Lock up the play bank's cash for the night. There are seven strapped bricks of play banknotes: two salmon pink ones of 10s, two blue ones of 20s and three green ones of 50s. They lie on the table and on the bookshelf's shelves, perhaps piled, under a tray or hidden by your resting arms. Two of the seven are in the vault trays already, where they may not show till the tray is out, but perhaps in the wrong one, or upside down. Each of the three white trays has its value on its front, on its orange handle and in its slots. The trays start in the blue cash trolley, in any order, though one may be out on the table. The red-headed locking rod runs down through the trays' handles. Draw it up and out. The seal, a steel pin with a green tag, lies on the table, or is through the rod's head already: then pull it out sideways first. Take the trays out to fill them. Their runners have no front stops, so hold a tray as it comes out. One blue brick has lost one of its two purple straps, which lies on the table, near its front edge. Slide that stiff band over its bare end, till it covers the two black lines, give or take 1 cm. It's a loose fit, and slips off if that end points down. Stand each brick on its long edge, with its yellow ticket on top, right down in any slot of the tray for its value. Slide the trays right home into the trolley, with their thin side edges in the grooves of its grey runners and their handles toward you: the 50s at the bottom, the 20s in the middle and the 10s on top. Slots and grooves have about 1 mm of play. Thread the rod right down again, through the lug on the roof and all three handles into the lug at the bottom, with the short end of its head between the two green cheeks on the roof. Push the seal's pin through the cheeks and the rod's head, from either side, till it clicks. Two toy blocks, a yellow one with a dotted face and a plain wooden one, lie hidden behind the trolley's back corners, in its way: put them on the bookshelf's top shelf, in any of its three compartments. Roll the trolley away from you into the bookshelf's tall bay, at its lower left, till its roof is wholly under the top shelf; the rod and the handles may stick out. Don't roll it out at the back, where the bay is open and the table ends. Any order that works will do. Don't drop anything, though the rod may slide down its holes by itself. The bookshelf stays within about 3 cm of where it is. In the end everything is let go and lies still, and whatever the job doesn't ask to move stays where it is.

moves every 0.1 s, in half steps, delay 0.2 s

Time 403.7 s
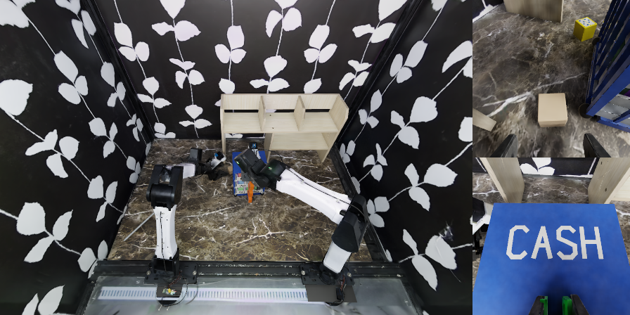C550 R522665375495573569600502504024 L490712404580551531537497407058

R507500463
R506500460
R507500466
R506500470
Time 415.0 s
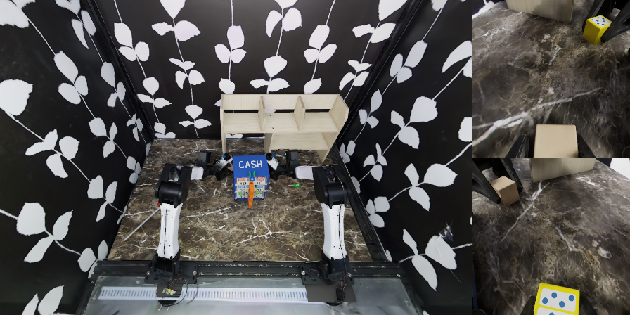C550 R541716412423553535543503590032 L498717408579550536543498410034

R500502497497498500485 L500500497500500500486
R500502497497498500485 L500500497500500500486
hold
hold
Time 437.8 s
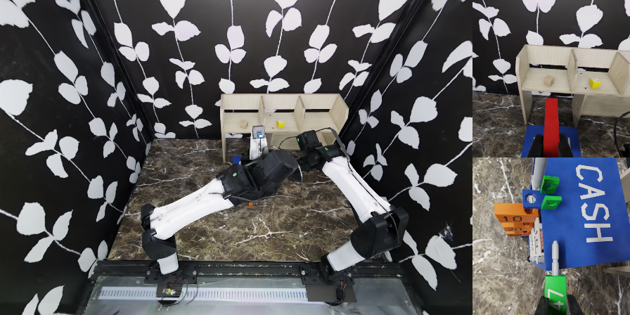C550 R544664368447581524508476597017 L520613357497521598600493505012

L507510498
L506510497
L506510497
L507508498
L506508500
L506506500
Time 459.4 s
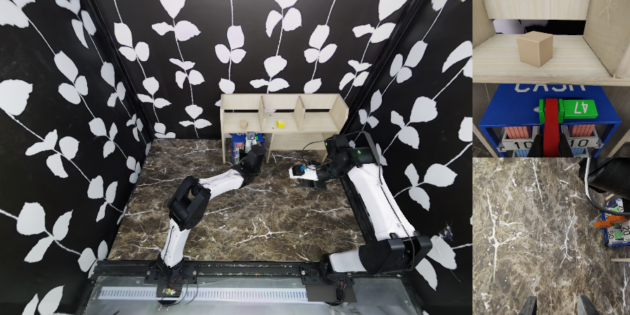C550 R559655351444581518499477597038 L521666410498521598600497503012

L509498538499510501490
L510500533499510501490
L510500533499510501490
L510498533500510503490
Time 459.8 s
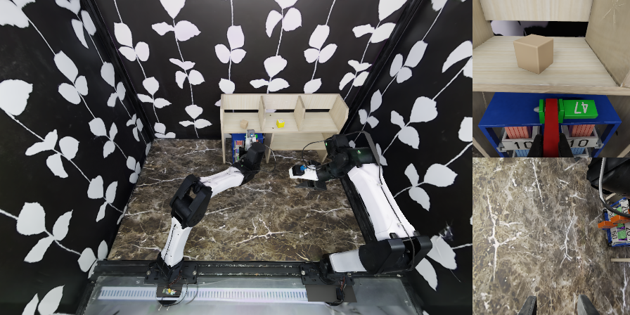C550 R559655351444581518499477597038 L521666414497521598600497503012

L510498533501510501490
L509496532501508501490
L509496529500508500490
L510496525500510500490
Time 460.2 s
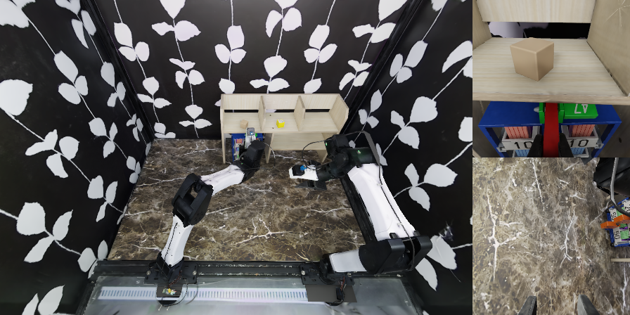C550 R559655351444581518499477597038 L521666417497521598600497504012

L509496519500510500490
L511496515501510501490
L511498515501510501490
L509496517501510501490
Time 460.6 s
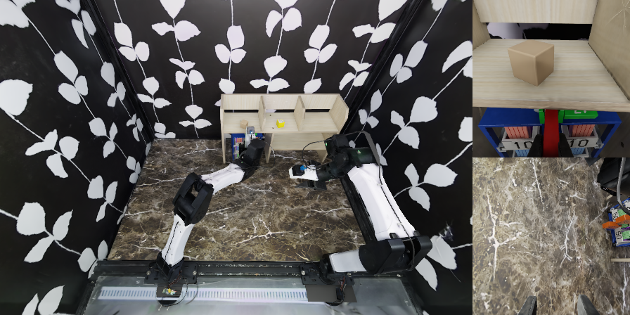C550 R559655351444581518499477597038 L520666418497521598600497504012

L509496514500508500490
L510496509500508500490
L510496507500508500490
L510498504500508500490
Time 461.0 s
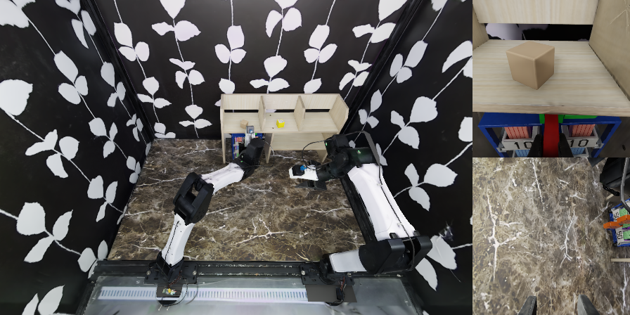C550 R559655351444581518499477597038 L520666419497521598600497503011

L510498501500506500490
L511498499
L513496498
L511498497
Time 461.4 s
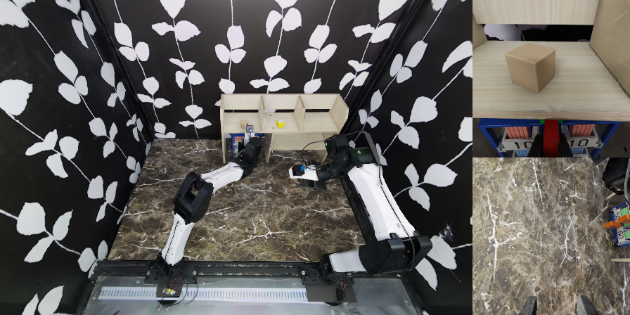C550 R559655351444581518499477597038 L520666420498521598600497502011

L511498497
L508498497
L507498498
L504498498
L504498498
L504498498
L504498498
L504498498
L504498498
L504498498
L504498498
L504498498
hold
L503498500500502500526
L503498500500502500526
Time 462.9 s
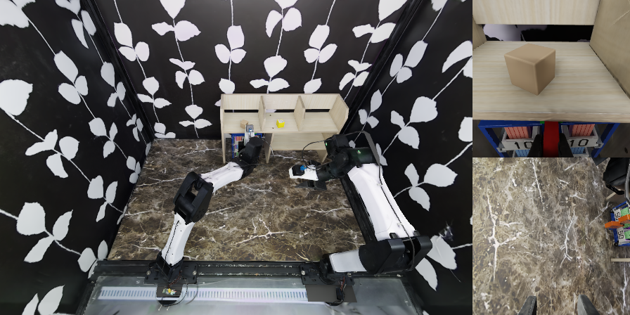C550 R559655351444581518499478597038 L520666421498521598600497502011

L497496500503498500519
L476490500503486500500
L476490500503486500500
L476490500504486498500
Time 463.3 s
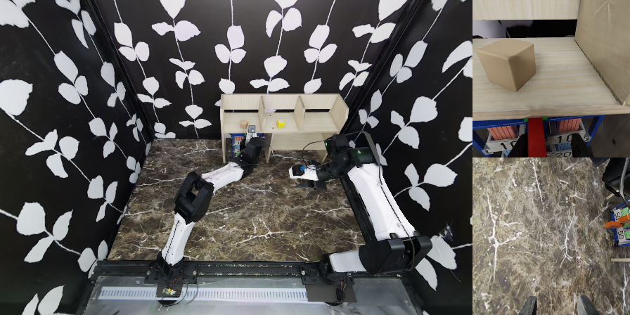C550 R559655352444581518499478597038 L523667420506523597600497495037

L476490500504486498500
L477490501503486500500
L479490500503488500500
L480492501503488500500
L479486481504488498500
L480482460503488497500
L484478434503490497500
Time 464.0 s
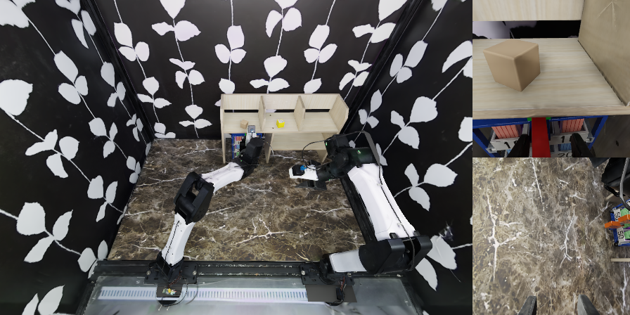C550 R559655352444581518499477597038 L523667420504522597600498497037

L488456424505494494500
L485438430508494491500
L486436444509496490500
L485448457508496491500
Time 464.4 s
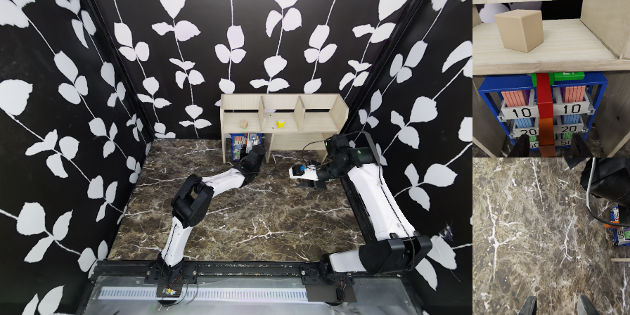C550 R559655352444581518499477597038 L522671411500525597600501500037

L490464464505498494500
L490472469
L493472472
L492468476503500494500
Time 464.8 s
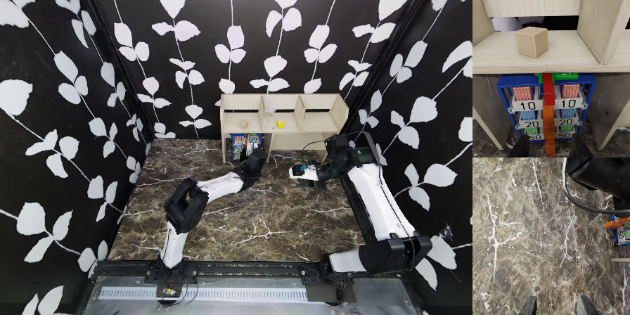C550 R559655352444581518499477597038 L522667404499523597600499501037

L490464478503500494500
L489466476503500494500
L490472475
L491478481
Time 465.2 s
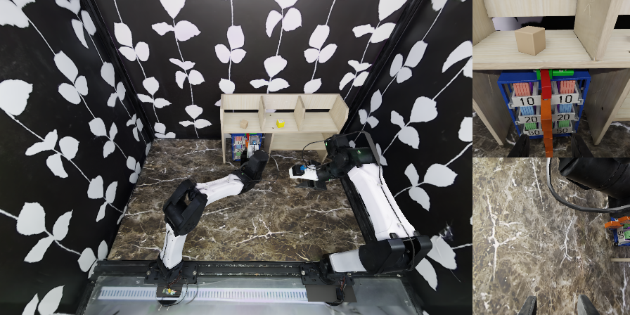C550 R559655352444581518499477597038 L523666402500523597600499500037

L489480488
L488482492
L485482492
L485482492
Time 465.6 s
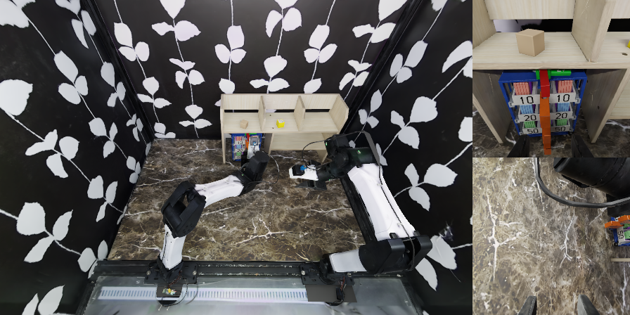C550 R559655352444581518499477597038 L523664399501522598600498500037

L488482495
L494486497
L497496500
L500504500
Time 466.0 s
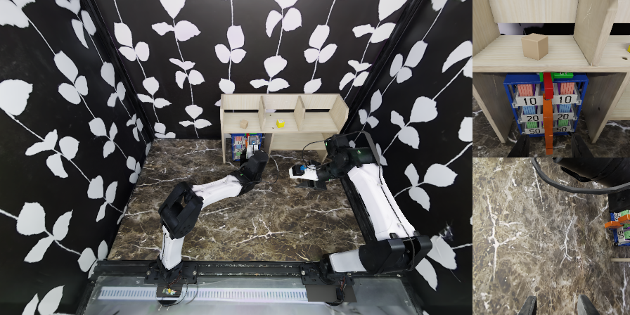C550 R559655352444581518499477597038 L522662398501522598600497500037

hold
hold
hold
hold
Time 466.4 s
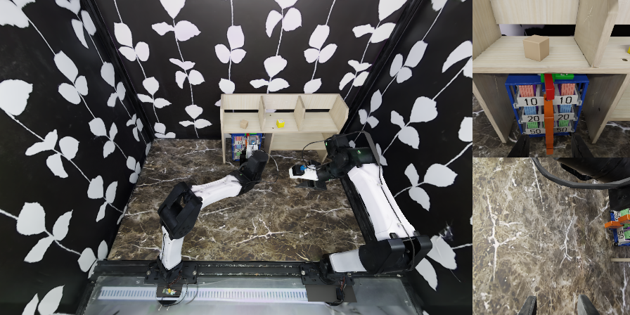C550 R559655352444581518499477597038 L521662398500522598600497500037

hold
hold
hold
hold
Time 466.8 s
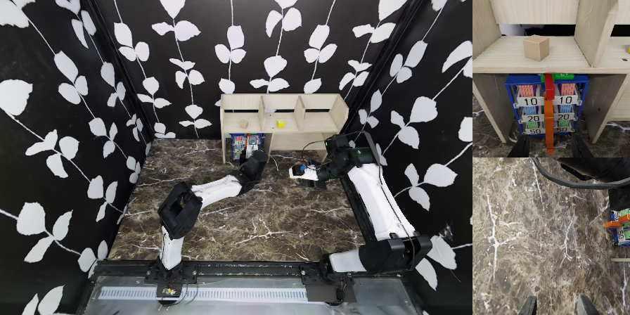C550 R559655352444581518499477597038 L521662398500522598600497500037

hold
hold
hold
hold
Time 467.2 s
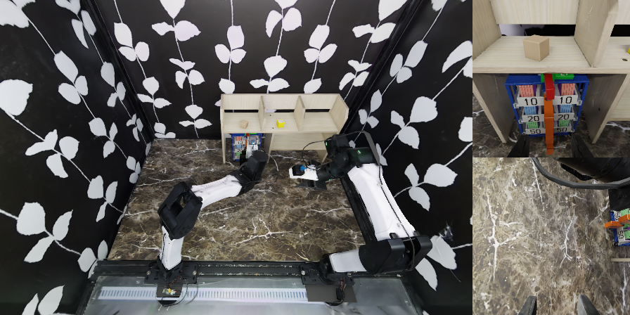C550 R559655352444581518499477597038 L521662398500522598600497500037

hold
hold
hold
hold
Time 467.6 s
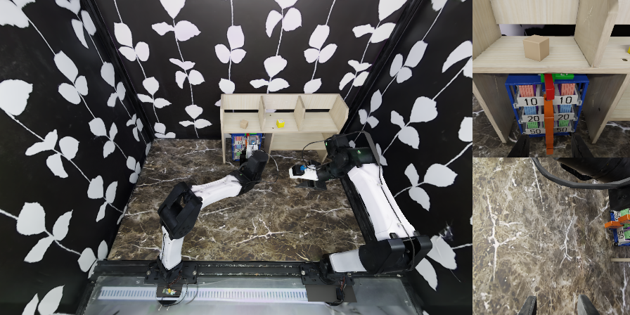C550 R559655352444581518499477597038 L521662398500522598600497500037

done
